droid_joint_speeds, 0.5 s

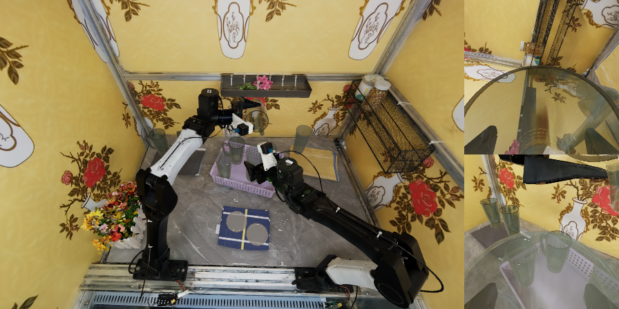R joints 39 74 53 8 4 1, 345 -40 286, 80 56 -24, 57 -82 0, 80. L joints -24 117 121 -13 53 84, 460 -35 403, 23 -97 -11, -26 4 -96, 80. Camera -120 16 883, 63 4 -78, 6 -100 -1

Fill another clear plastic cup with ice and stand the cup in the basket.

[0.03, 0.01, 0.01, 0.00, 0.00, 0.00, 0.12, 0.00, 0.00, -0.01, 0.01, 0.00, 0.00, 0.25]
